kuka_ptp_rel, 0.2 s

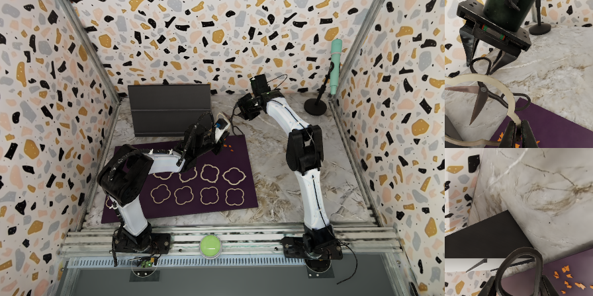R joints 21 137 124 -40 -22 73, 546 -43 139, 43 53 -73, -55 -49 -68, 39. L joints -32 101 49 34 11 14, 397 10 159, 69 -66 -31, -72 -67 -18, 5. Camera -199 -11 928, 56 4 -82, 3 -100 -2

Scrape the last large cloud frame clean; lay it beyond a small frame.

R: PTP_REL {A1 0.00, A2 -0.21, A3 -0.38, A4 0.24, A5 -0.01, A6 -0.01}
R: GRIP(0.0)
L: PTP_REL {A1 0.02, A2 -0.13, A3 -0.05, A4 -0.07, A5 0.03, A6 0.00}
L: GRIP(0.0)
